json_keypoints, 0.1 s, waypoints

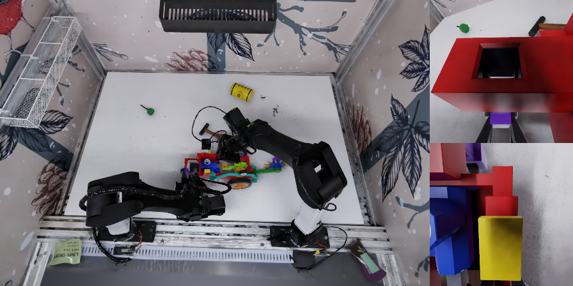R 268 -13 68, -5 54 -84, 100 9 0, 12. L 198 103 57, 85 25 -47, 11 -95 -31, 18. Camera -100 -22 908, 45 3 -89, 4 -100 -1
{"right": {"points": [274.2, -77.1, 168.7, 252.4, -14.2, 67.6, 284.1, -11.2, 67.6]}, "left": {"points": [96.4, 73.6, 113.0, 200.1, 85.6, 50.8, 196.1, 121.2, 62.3]}}

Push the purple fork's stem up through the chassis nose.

{"right": {"points": [271.4, -75.6, 169.3, 255.6, -12.7, 67.8, 275.5, -10.7, 67.9]}, "left": {"points": [96.4, 70.8, 123.4, 199.2, 89.9, 63.5, 197.2, 108.9, 69.6]}}
